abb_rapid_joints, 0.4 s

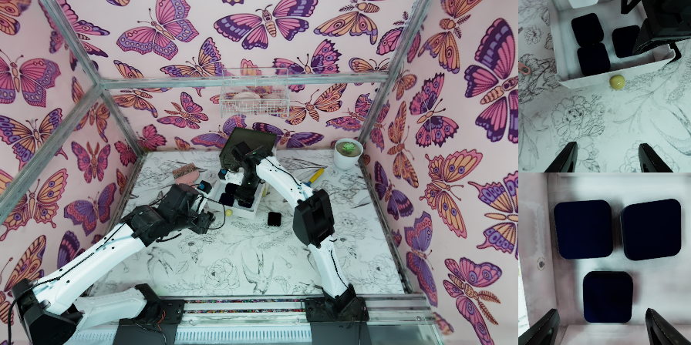R joints 36 126 123 -74 -9 -36, 374 -1 143, 8 26 -96, 96 -29 0, 76. L joints -39 66 62 -49 -6 -7, 249 121 210, 52 -30 -80, -50 -87 0, 51. Camera -126 -66 895, 63 1 -78, -1 -100 -2
T_ROB_R: MoveAbsJ [36.4,126.2,123.0,-73.5,-8.8,-35.8], vmax, fine, tool0;
T_ROB_R: g_MoveTo 76.4;
T_ROB_L: MoveAbsJ [-39.5,66.4,61.6,-48.8,-6.5,-7.4], vmax, fine, tool0;
T_ROB_L: g_MoveTo 51.1;

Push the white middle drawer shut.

T_ROB_R: MoveAbsJ [34.1,123.5,125.3,-74.8,-13.5,-39.3], vmax, fine, tool0;
T_ROB_R: g_MoveTo 77.0;
T_ROB_L: MoveAbsJ [-46.1,71.1,52.4,-28.9,-17.3,-19.8], vmax, fine, tool0;
T_ROB_L: g_MoveTo 49.9;
